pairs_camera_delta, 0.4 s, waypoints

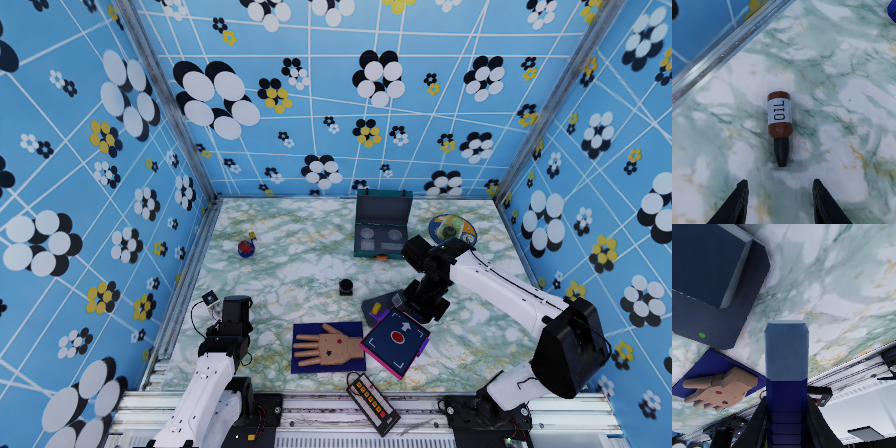R 205 245 781, -16 76 63, 75 51 -43, 25. L -311 282 848, -46 7 89, 76 -48 44, 45. Camera 883, 0 -64 -77

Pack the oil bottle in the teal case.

R: rotation rx=+0.0 ry=-0.1 rz=+0.0 grip=-25 | L: position x=-9 y=-18 z=-7 rotation rx=+4.9 ry=-3.5 rz=-1.4 grip=+1
